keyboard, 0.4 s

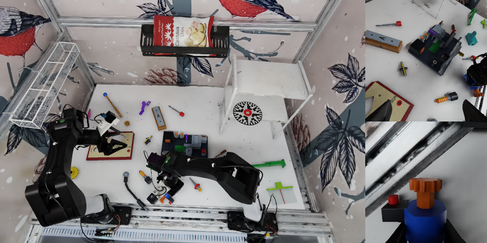R -62 903 216, -13 97 -21, -75 4 66, 42. L -254 722 379, 75 61 26, 50 -26 -83, 84. Camera 932, 0 84 54, 100 0 0

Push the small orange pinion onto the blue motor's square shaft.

R> d2 r13 w2 z18 L> d27 f22 s20 i4 e15 j1
